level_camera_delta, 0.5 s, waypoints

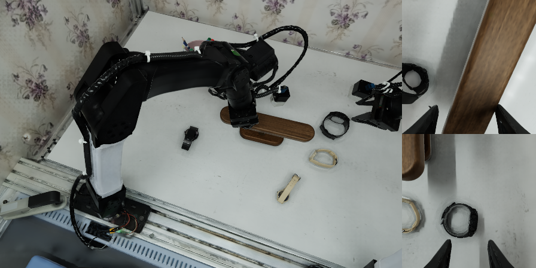R 409 597 411, -42 81 42, 34 -29 90, 44. L 119 627 421, 29 95 12, 6 11 -99, 69. Camera 714, -1 87 50, 100 1 0

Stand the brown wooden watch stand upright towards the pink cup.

R500500500500500500501 L500462560504450470479
